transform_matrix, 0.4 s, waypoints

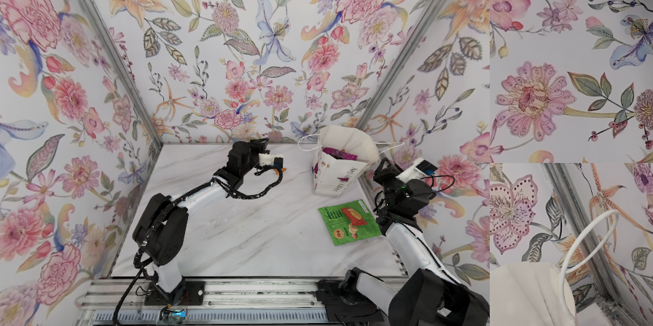R 358 -466 285, 94 -35 2, -31 -86 -42, 44. L 461 -30 276, 77 -63 -12, -25 -12 -96, 53. Camera -61 59 799, 64 0 -77, 0 -100 0
right matrix: -0.156 -0.308 0.938 0.358 -0.385 -0.856 -0.345 -0.466 0.910 -0.415 0.015 0.285; gripper: 0.044
left matrix: -0.588 -0.246 0.771 0.461 -0.771 -0.121 -0.626 -0.030 0.247 -0.962 -0.119 0.276; gripper: 0.053

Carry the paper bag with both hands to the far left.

right matrix: -0.214 -0.305 0.928 0.357 -0.370 -0.854 -0.366 -0.468 0.904 -0.422 0.069 0.297; gripper: 0.043
left matrix: -0.722 -0.008 0.692 0.416 -0.692 0.014 -0.722 -0.160 -0.004 -1.000 -0.015 0.253; gripper: 0.047
